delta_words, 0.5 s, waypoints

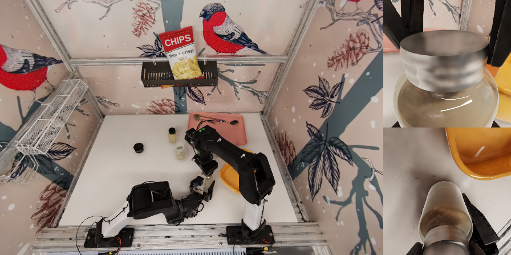R 66 759 372, 13 99 -11, 55 -16 -82, 41. L 73 839 361, 52 10 85, 85 -12 -51, 62. Camera 883, -1 76 65, 100 1 0

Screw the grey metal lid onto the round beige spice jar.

R left 1 up 7 away 2 tipaway 1 cw 2 tipleft 3 open 11 L left 10 down 1 away 5 tipaway 1 ccw 3 tipleft 1 close 15
